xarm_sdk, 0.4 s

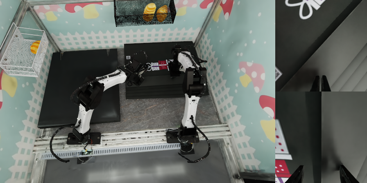R 444 -284 46, 4 1 -100, -100 -7 -4, 55. L 389 -44 61, 35 -36 -86, -71 -70 0, 0. Camera -166 -7 965, 46 -2 -89, -2 -100 1
right.set_servo_cartesian([443.8, -283.7, 46.4, -177.7, 0.6, -85.7])
right.set_gripper_position(502)
left.set_servo_cartesian([388.8, -43.6, 60.8, 179.7, -30.3, -45.3])
left.set_gripper_position(0)

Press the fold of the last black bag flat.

right.set_servo_cartesian([442.6, -282.9, 31.7, -177.2, 0.7, -85.8])
right.set_gripper_position(510)
left.set_servo_cartesian([387.9, -41.8, 34.3, 179.7, -29.0, -45.1])
left.set_gripper_position(3)
